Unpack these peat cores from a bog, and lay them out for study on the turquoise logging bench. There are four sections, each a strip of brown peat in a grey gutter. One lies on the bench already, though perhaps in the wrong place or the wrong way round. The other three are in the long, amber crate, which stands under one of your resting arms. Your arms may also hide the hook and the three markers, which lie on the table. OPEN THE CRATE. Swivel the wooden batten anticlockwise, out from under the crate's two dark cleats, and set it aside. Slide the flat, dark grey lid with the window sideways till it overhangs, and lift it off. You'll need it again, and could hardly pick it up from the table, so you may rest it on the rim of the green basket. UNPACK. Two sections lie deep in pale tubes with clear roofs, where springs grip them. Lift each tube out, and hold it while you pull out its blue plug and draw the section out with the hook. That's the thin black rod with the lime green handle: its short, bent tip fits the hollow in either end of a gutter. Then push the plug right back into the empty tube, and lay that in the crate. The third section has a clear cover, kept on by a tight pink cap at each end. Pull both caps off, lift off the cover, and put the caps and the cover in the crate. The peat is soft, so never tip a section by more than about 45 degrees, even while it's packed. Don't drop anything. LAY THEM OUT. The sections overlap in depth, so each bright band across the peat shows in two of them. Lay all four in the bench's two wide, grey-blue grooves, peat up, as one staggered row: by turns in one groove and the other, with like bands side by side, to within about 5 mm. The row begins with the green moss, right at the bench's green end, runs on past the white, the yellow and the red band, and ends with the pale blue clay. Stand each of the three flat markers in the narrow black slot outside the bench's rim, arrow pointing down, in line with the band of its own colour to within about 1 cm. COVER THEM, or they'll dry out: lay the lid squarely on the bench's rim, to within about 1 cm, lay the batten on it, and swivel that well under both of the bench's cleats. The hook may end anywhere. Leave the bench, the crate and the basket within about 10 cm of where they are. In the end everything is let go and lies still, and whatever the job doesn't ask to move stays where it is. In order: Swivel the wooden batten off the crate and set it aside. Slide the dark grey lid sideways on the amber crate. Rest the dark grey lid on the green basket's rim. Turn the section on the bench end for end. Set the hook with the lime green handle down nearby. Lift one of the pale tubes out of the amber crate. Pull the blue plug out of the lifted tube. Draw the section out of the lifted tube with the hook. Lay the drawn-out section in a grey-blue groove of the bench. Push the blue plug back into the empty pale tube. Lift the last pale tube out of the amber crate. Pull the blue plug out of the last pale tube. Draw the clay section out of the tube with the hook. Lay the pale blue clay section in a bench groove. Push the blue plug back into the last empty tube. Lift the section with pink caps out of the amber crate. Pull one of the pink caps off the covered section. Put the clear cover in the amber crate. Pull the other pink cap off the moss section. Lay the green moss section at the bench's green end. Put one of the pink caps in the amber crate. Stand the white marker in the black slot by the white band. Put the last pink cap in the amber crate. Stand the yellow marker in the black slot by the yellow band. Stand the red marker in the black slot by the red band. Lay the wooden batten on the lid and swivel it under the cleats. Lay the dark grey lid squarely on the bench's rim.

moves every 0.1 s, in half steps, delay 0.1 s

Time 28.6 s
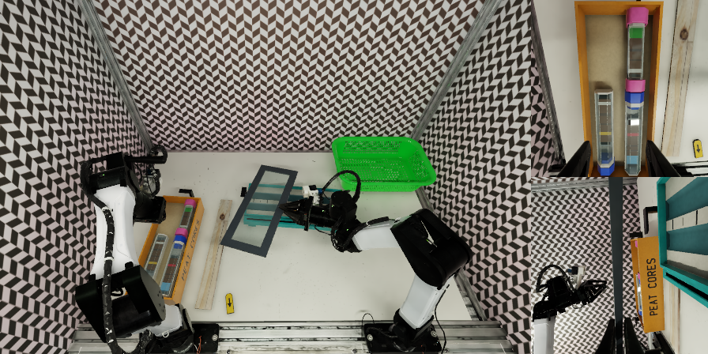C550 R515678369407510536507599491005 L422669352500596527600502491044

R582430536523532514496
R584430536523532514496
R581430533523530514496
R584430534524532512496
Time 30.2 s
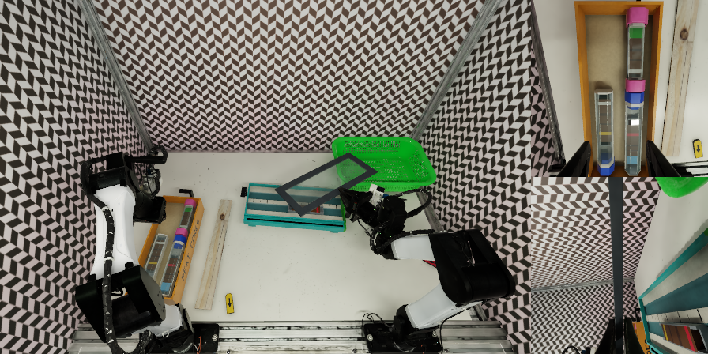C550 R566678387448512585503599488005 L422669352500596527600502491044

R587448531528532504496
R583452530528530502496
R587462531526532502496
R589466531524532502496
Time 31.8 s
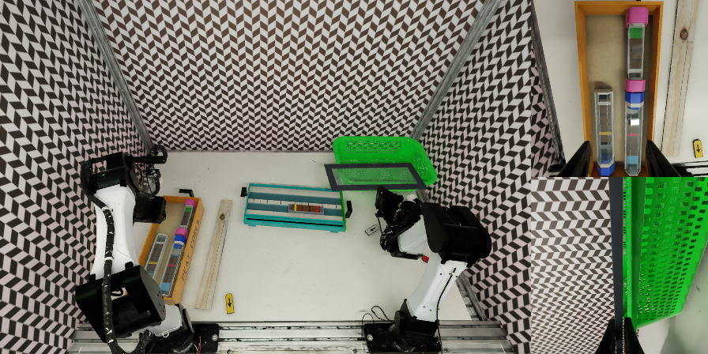C550 R605692399497510599499600490005 L422669352500596527600502491044

R523490507514508495496
R523492507511508496496
R523492505509508496496
R523496505507508496496
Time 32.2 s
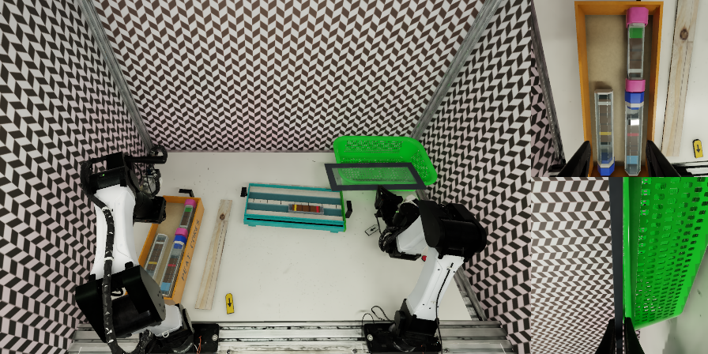C550 R606693400498507600499600493005 L422669352500596527600502491044

R521502505507508497496
R521508505505508497496
R521510505503508497496
R522510503503508497496
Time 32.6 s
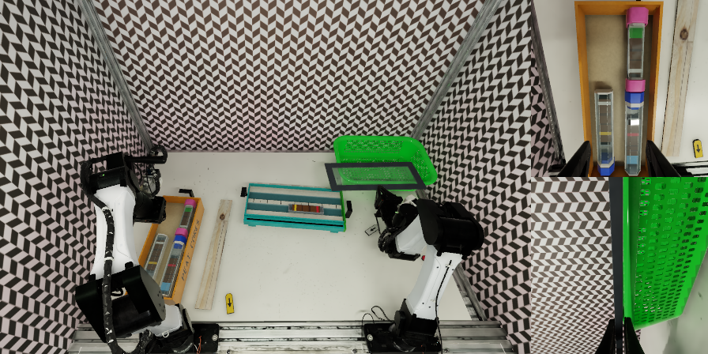C550 R606693400498506600500600494005 L422669352500596527600502491044

R522508503500508498496
R520508503500508498496
R520508503500508498496
R520508503500508498496
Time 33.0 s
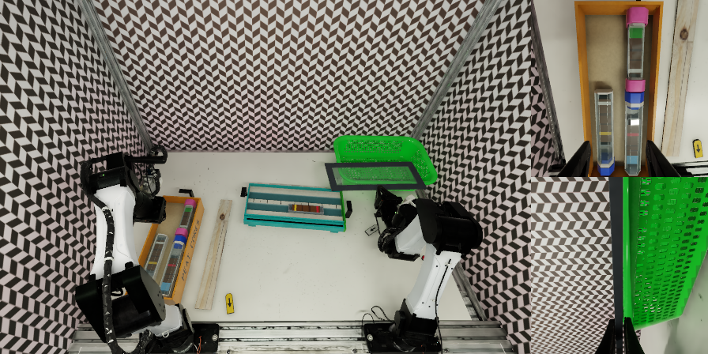C550 R606693400498505600500600495005 L422669352500596527600502491044

R522508503500508498496
R520506501499506498496
R516506500499506498496
R511506498
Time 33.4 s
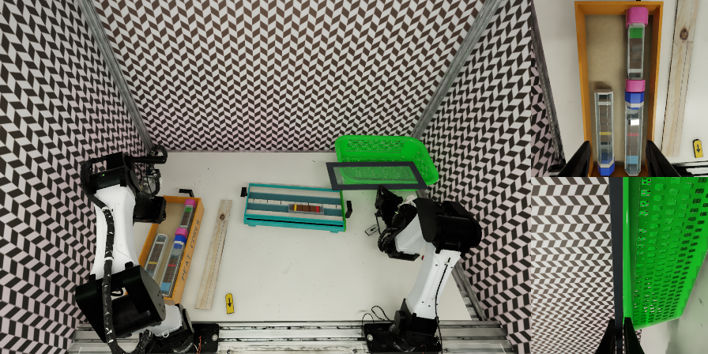C550 R607693401500504600500600496005 L422669352500596527600502491044

R504506499
R502506499
R500506498
R500506498
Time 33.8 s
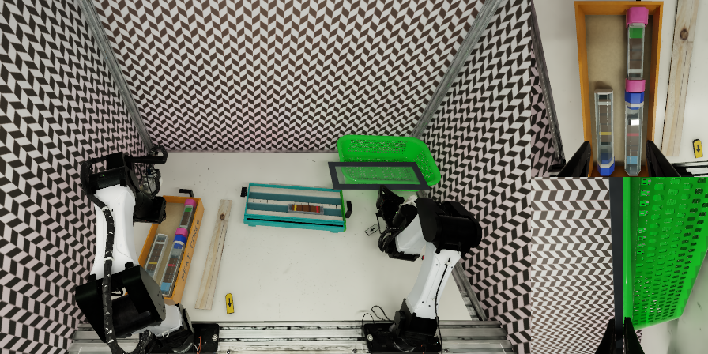C550 R608693401501504600500600496005 L422669352500596527600502491044

R500504498498500500540
R500504498498500500540
R496500499500498500538
R489486502506494501512
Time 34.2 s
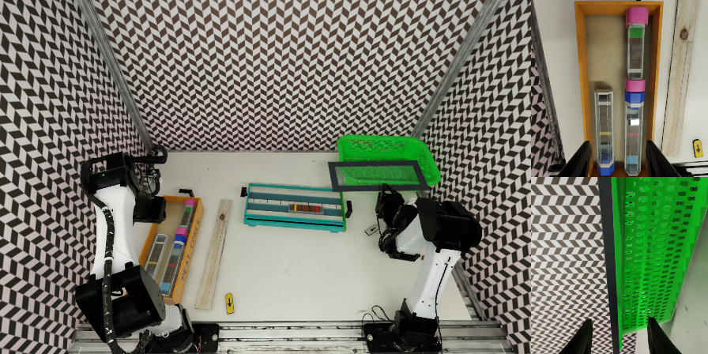C550 R610696400504508600502600492045 L422669352500596527600502491044

R487482501507494504506
R487482501507494504500
R487482501507494504500
R490482500507496504500
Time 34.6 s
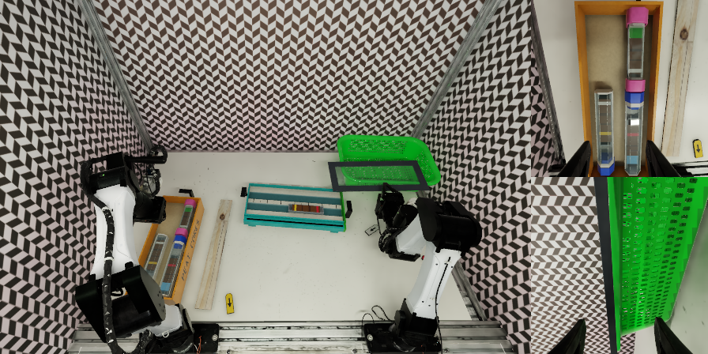C550 R610696400504508600502600492054 L422669352500596527600502491044

R493484486503496503500 L493506488494500499500
R497486470 L483514476490500500500
R496486454498498501500 L475538465484500500500
R497474450 L471562458479500501500
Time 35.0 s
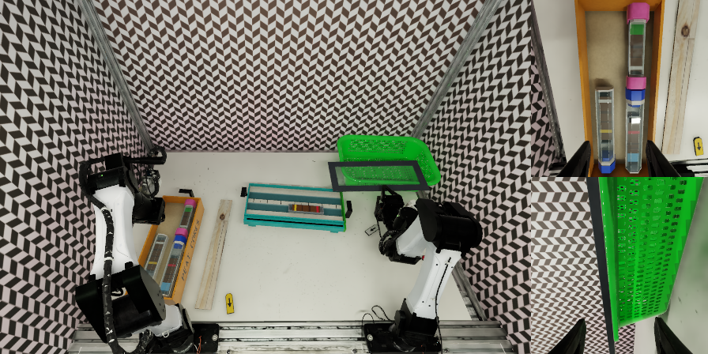C550 R608697397502509600501600491054 L421670350501597525600502491044

R502468464 L477558466481502502500
R499468479501494496500 L475564474483502504500
R494470490497488495500 L471568483484502507500
R490470491491482494500 L468586480480502506500
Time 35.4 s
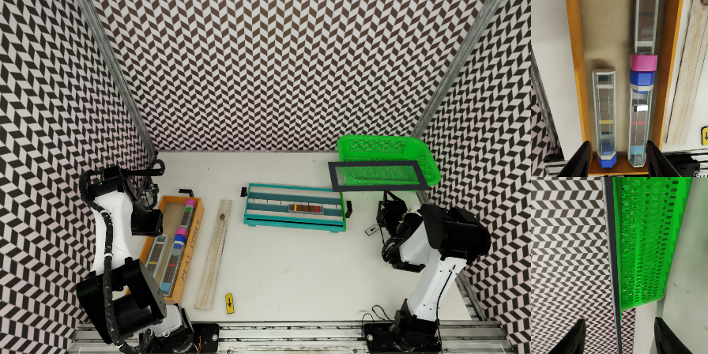C550 R608694391500509600500600491054 L419679344502599515600499491044

R489486493489482493500 L472570487484502507500
R479496493480474489500 L475570494488502506500
R470498495474464488500 L478570499492502506500
R462486497473456483500 L482556500495500505500
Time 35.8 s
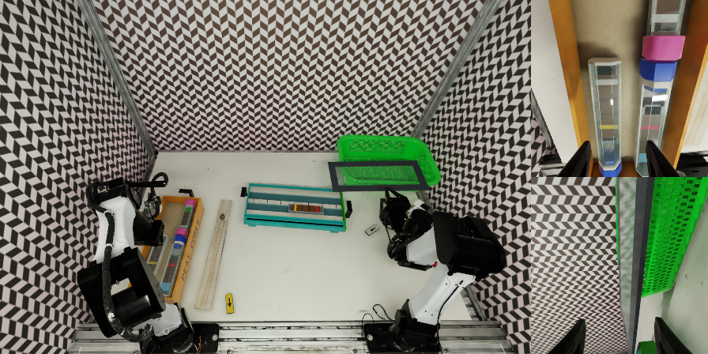C550 R606689390491512599504599488054 L417690341502600506600499490044

R457480498475452482500 L483536504497500505500
R450494493472450481500 L484512508
R448506486468448480500 L486508505
R446508483468448478495 L489508502
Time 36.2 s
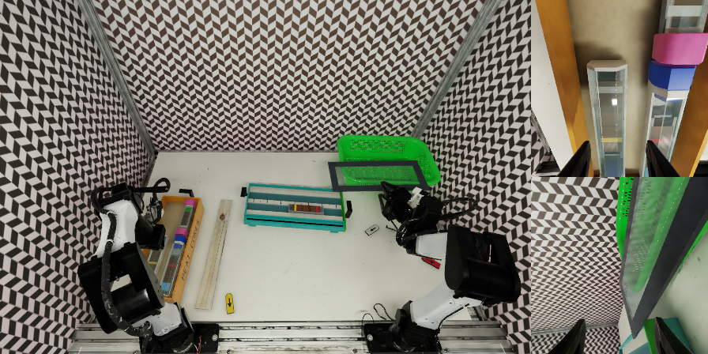C550 R601683391471521593515597483054 L416695341501600506600500490044

R447500481472448477495 L492508498
R447500479475448476500 L492508498
R446498477477448476500 L495506497
R444496475479448475500 L499504498
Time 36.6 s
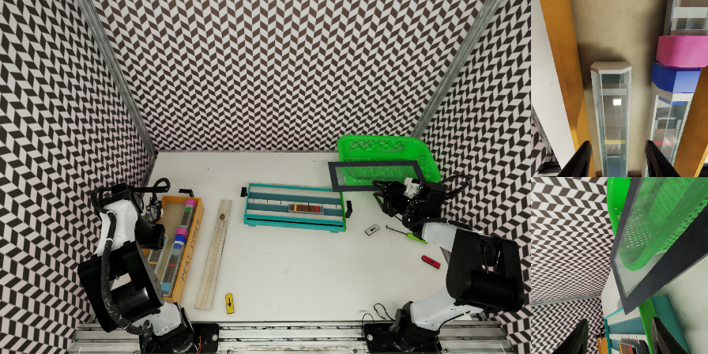C550 R594682391454535582531592477050 L415696341500600505600501490044

R441498472481448475500
R437502471482446473500
R437510469480446473500
R440512467482446473495
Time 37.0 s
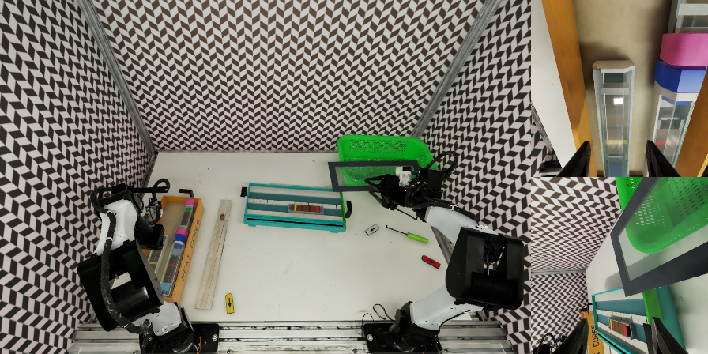C550 R588678391442546568548586482050 L415696341499600505600501490044

R440512465484446474495
R443508464486446474500
R443506464487446474500
R445506463488448473500
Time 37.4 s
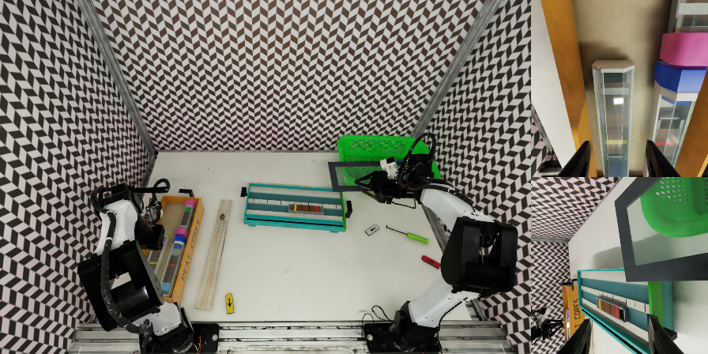C550 R579678390435557550562578492045 L415696341499600505600501490044

R447506463490448471500
R451508464493450470500
R453508464495450470500
R457510463495450470500
